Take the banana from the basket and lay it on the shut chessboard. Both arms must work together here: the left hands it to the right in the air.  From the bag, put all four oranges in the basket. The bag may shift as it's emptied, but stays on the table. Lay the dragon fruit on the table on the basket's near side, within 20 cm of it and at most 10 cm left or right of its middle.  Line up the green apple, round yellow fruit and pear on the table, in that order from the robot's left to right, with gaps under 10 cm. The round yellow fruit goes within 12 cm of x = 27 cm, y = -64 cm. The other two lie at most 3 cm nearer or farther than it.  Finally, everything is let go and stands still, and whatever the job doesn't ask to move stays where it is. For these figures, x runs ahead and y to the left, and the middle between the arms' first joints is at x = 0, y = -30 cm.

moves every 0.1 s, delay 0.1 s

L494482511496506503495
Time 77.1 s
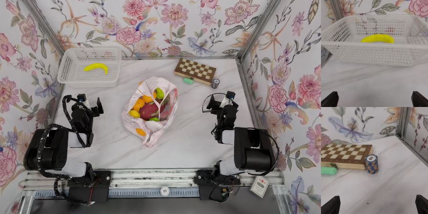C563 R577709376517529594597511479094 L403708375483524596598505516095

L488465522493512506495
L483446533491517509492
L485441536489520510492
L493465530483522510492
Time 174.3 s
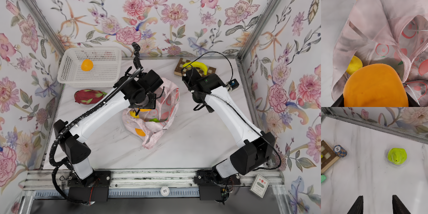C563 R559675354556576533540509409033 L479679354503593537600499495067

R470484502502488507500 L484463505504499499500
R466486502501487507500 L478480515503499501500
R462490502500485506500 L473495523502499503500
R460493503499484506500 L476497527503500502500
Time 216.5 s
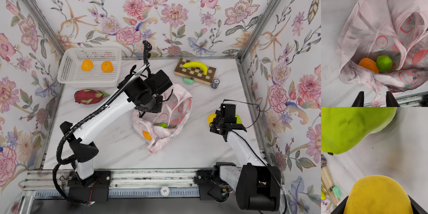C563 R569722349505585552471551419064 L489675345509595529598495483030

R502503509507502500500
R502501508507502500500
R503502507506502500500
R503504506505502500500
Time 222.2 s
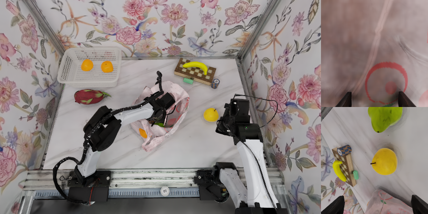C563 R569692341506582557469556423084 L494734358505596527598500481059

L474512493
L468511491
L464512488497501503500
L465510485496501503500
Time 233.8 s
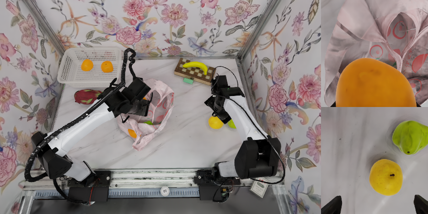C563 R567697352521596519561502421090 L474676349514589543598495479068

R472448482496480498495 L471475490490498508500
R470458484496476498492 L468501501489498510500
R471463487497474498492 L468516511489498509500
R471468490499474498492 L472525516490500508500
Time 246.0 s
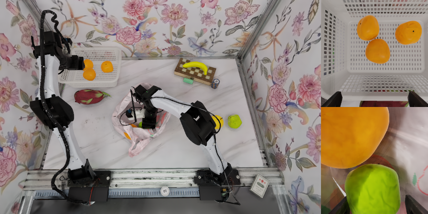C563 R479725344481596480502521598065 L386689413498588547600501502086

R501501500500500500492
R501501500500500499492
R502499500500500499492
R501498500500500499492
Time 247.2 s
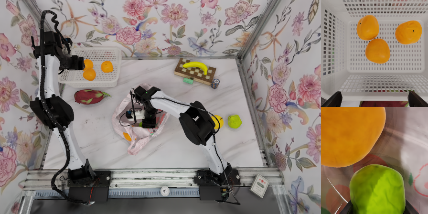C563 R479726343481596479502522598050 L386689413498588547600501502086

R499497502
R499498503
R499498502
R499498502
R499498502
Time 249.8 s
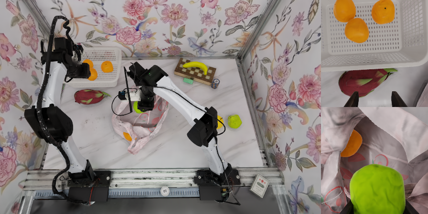C563 R477687354475597505501495600050 L404686397502590543600500496042

R499449497510500511500 L516500485497499501492
R499458497508500509500 L514499489498499501492
R511464496507500507500 L517498484497499501495
R522469496507500505500 L521499479496499501500
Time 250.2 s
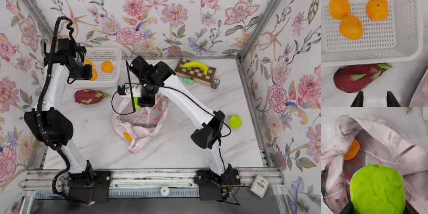C563 R477675354467593513502487599049 L408684394502590543600500495031

R532478496505500502500 L525499474496500502500
R536485499505500500500 L528498472495500501500
R536492503504500499500 L527498471495499501500
R535497503504500498500 L525499472495499501500
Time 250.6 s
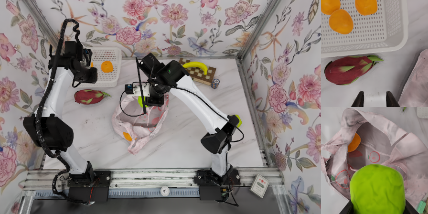C563 R488669351466593516502484599049 L418682387504591542600500492030

R534498503504499498500 L525501470494498502500
R535497502504499498500 L525501470493498502500
R535495502504499499500 L525501471494498502500
R535495501504499498500 L524501470493498502500
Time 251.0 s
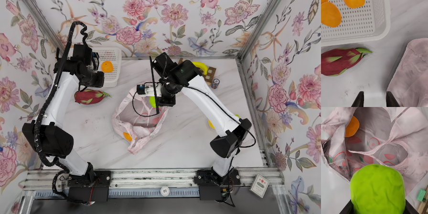C563 R499669352470594517502483599049 L428680379505592540599499490030

R535496500504499498500 L522501469493498502500
R536498499503499497500 L522501470493498503500
R537499498503499497500 L522502469493498503500
R537499498502499496500 L522502469493498503500
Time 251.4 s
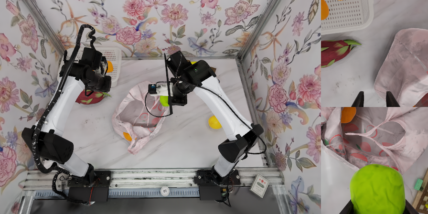C563 R509668352472594519503481598049 L436679372506593537599499488030

R537501497502499496500 L522502469494498503500
R537502496501498496500 L521501469494498503500
R538506495500498495500 L521501469494498504500
R537508496499498495500 L520501470494497504500
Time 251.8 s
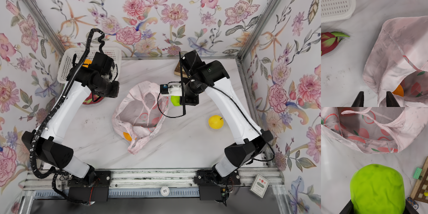C563 R523668352476595520503480598049 L446677363507594534599498485030

R535514495497498495500 L520501471494497504500
R533518495495498495500 L519499471494497504500
R530522495494498494500 L519496472495497504500
R527525495493497494500 L520493473496497503500
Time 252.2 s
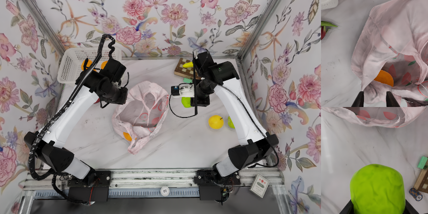C563 R533673352481597516503484599049 L455678354507595529599498484030

R523528495492497494500 L521492474497497503500
R521531496491498495500 L520494474497497504500
R518534497489498495500 L520496474497497504500
R517538498488499494500 L520497475496497505500
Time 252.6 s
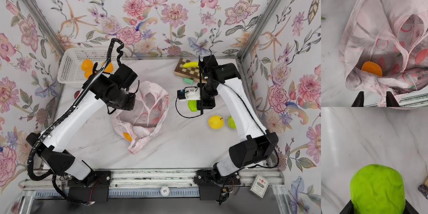C563 R540680351486599508501492600049 L465674345509596528598496482030

R515541500487499494500 L511500484496497505500
R515542499487499494500 L503503493497496506500
R515541499488499494500 L496507499497496507500
R515540498488499494500 L496507501498497507500
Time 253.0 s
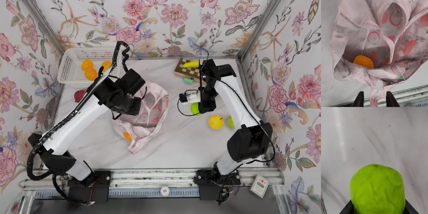C563 R544690351491600498501503600049 L469673341510596527598495481030

R515540498488499494500 L496507502498497506500
R515541497487499494500 L497506503498498506500
R513542496489499495500 L497505502499498505500
R512542495490499496500 L498503501499499503500
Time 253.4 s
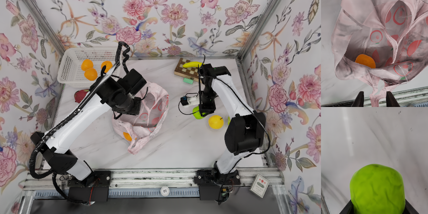C563 R548703352497599485502515599049 L468674341505597525599499484030

R509542494493499497500 L497501500
R506539495495499498500
R504531495496499499500
R503527497
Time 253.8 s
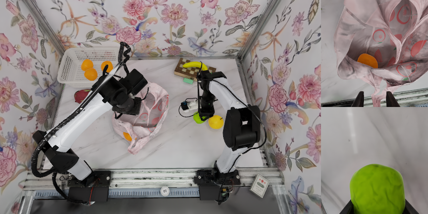C563 R550713351499598481501519598049 L467675341504597525599500484030

R503524496
R503524494
R503522493497500499500
R503518494497500499500
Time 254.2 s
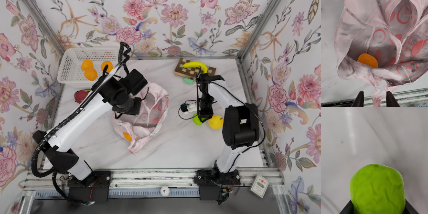C563 R550718351499598482501518598049 L467675341504597525599500484030

R503516493497500499500
R503516493496500499500
R503518491495500499500
R503518490495500499500
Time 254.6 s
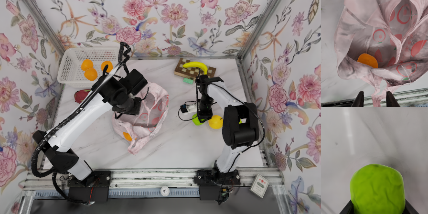C563 R550720352499599483501517599049 L467675341504597525599500484030

R503517490495500499500
R503513491496500499500
R503510491496500499500
R503509490495500499524
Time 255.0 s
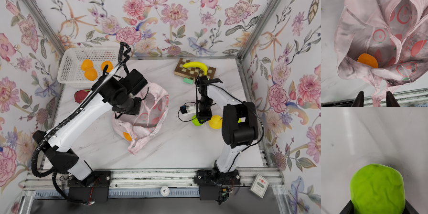C563 R550722352499599483501517599049 L467675341504597525599500484030

R503508490495500499524
R503508489495500499514
R503507490495500499500
R502505494497500499500
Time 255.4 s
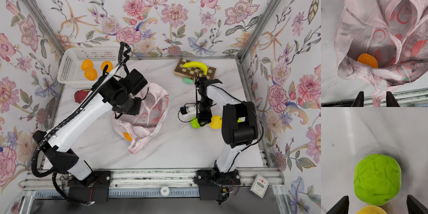C563 R550724350499598480501520598072 L467675341504597525599500484030

R501502497
R501500498
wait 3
R500485502 L501507500
R500470504 L501515501500499500500
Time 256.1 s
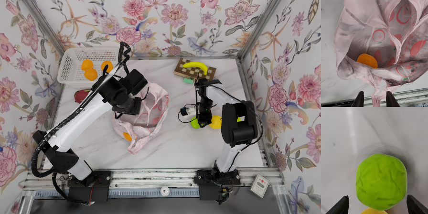C563 R551725350500598479501521598072 L467675341504597525599500484030

R500456509 L500523501
R500449510504500501500 L499526500499498501500
R501447505506500501500 L499523500
R501447500506500501500 L500519500
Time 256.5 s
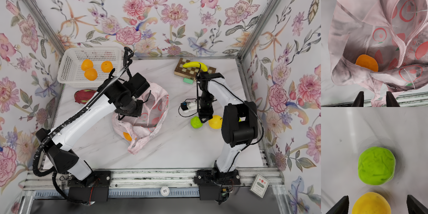C563 R551714353500598480502520598072 L468683342502597522599502484030

R501442501509500502500 L499519500502497499500
R500441503512500502500 L499519501502497498500
R500442502512500502500 L499520501501497499500
R500457500509500502500 L499524501501497499500
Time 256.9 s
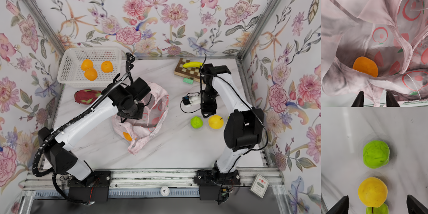C563 R551698354498599489502511599072 L468691342502598522599502486030

R500473500506500501500 L500528501501497499500
R500486498504500501500 L499533501501497499500
R499490500503500501500 L499534501501497499500
R499490502504500501500 L500532502501497498500
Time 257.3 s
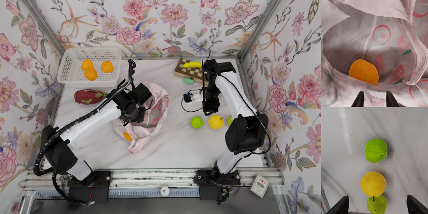C563 R551694354498600490502510600072 L468701342500598521599502487030

R499490502504500501500 L500528502
R499490503504500501500 L501523502
R499491503504500501500 L499521501496499500525
R499493502503500501500 L498518501493500501525
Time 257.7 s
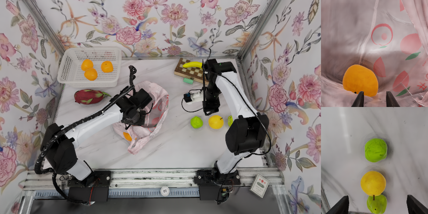C563 R551692354498600493502507600072 L469708343502598522599501487041

R499498501 L495519500491500503513
L495517500491501503500
L496510500493501502500
L494506500488502503500
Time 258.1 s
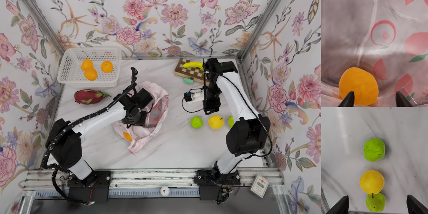C563 R551691354497600494502506600072 L469713343501599515599501487054

L491505499482503505500
L488506498476504507500
L485508493472505509500
L485507487478504508500
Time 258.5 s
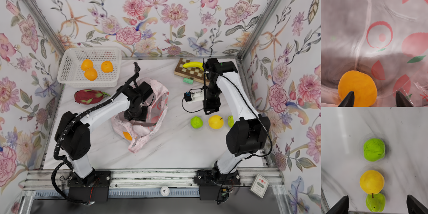C563 R551691354497600494501506600072 L469714348499600500599501485054

L486504483484503506500
L487501481489502505500
L490500486492501504500
L492500490494501503500
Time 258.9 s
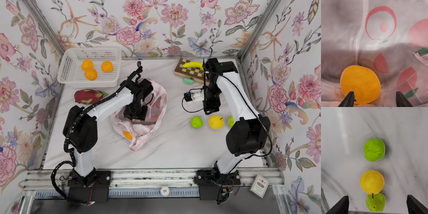C563 R551691354497600494501506600072 L467715345496599490598502483054

L493500492495501503500
L494501494496500502500
L495501496497500502500
L497502498
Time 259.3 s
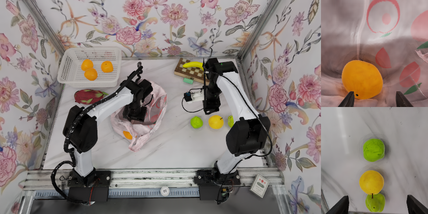C563 R551691354497600494501506600072 L466714343494599487598503482054

L498502500
hold
hold
hold
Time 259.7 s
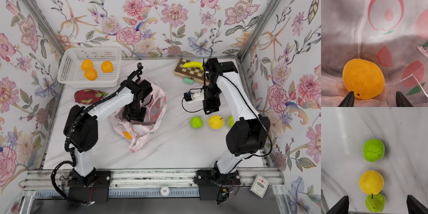C563 R551691354497600494501506600072 L465715343493599485598504482054

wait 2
L494502498494501501540
L488504495486502502540
L484509490481503504521
L482513484477503506500
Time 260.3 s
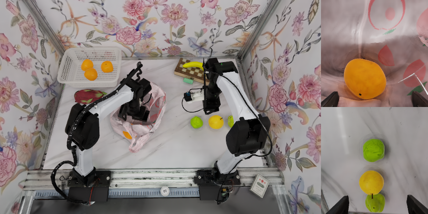C563 R551691354497600494501506600072 L463716344492597478598504481094

L485515478479503506500
L489515476482503506500
L492513478486502505500
L493512480489501505500
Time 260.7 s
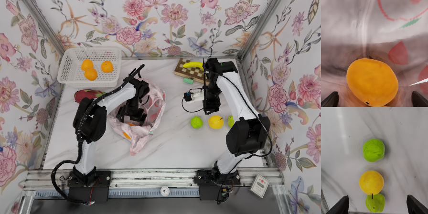C563 R551692354497600494501506600072 L460721340486592462597506478094

L493512481490500505500
L494510482491500505500
L494509483492500505500
L494508483492500505500
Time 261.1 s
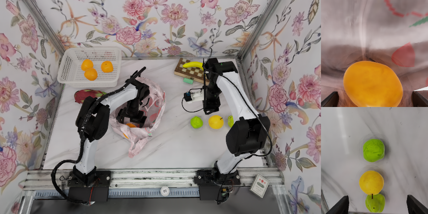C563 R551692354497600494501506600072 L459724338484589458597507478094

L494509482492500505500
L494510481491500505500
L494510481491500505500
L495508483492500504500
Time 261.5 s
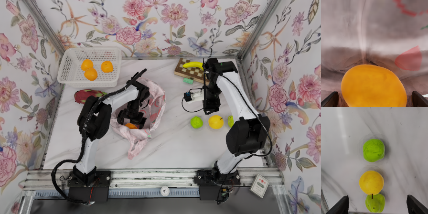C563 R551692354497600494501506600072 L458727337482587455597508478094

L495505485494500504500
L496502486495500503500
L496501487495500503495
L496501487495500503495
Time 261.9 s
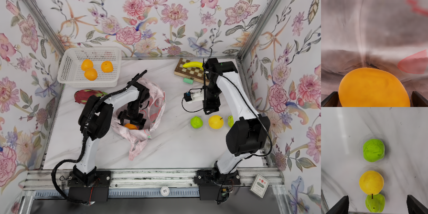C563 R551692354497600494501506600072 L458727336481587454597509478092

L497501487495500503492
L497501489496500503492
L498500492497500502492
L499500494498500501492
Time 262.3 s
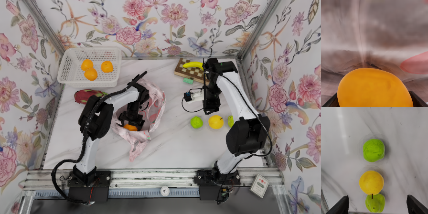C563 R551692354497600494501506600072 L457728334480585451597509477082

L499500497499500501492
L500500498499500501492
L500499500500500501492
L500499500500500500492
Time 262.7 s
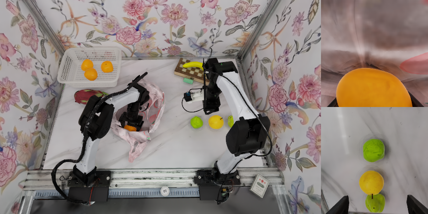C563 R551692354497600494501506600072 L456728333479584450597510477073

L500499501500500500492
L500499502501500500495
L500499502501500500506
L501500502
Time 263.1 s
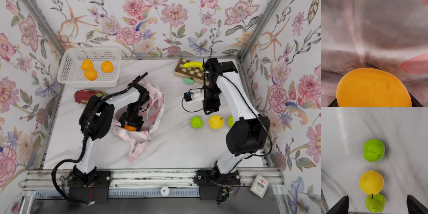C563 R551692354497600494501506600072 L456728333479584449597510477073

L500500502
L501499502
L501500501
L501500502
L501500501
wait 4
L503483507507500495500
L506466513514500491500
L510461521521499488500
L514460529526498487500
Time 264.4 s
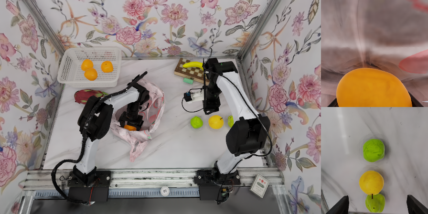C563 R551692354497600494501506600072 L457723334483588455597508478073

L515472532529497489500
L515485533529496492500
L513491530530496493500
L511491526530496494500
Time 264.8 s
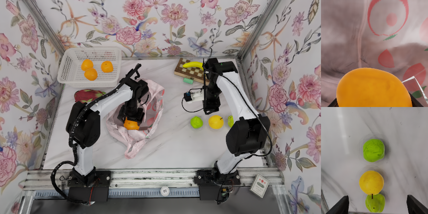C563 R551692354497600494501506600072 L461717341491596475598504482073

L509489523531496493500
L509486523533495492500
L508484522534495491500
L508482523534495491500
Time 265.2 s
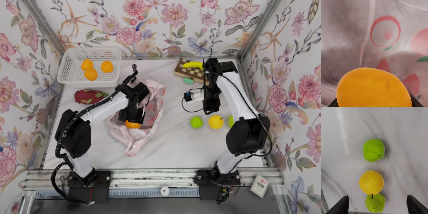C563 R551692354497600494501506600072 L462715343495600501599505486073

L508469521533495492500
L508455519532496492500
L506438514526496493500
L502427508519497495500
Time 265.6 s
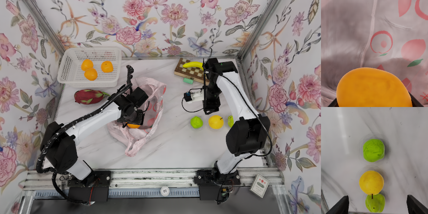C563 R551692354497600494501506600072 L464705344500597525599503489073

L498421504513497497500
L495417500509498498500
L482424509506498499500
L470431521504497501500
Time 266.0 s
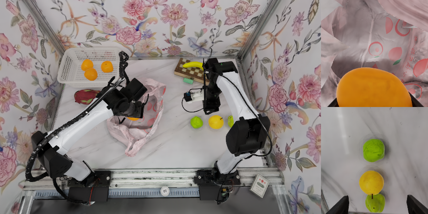C563 R551692354497600494501506600072 L466680346505594535600499490073

L465460533503497502500
L467488539501499503500
L473507538499502504500
L486505531501504501500
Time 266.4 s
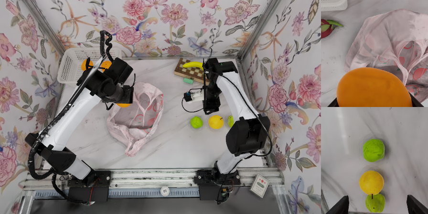C563 R551692354497600494501506600072 L454672356500594534600501497073

L490499533504504499500
L491494535507504497500
L488494542508502497500
L487497546508502497500
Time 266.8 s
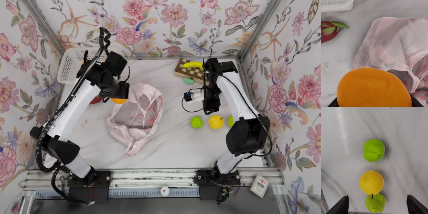C563 R551692354497600494501506600072 L449674362499595531600503497073

L488499547508502497500
L488499547509502497500
L488498547510502497500
L487498547510502497500
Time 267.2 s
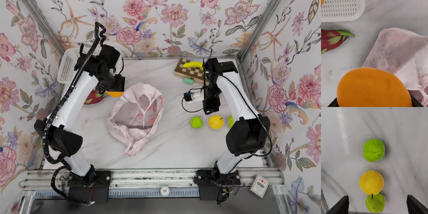C563 R551692354497600494501506600072 L443677372498595531600502498073

L487499548510502498500
L486500549510502498500
L486501548510502498500
L486501548510502498500
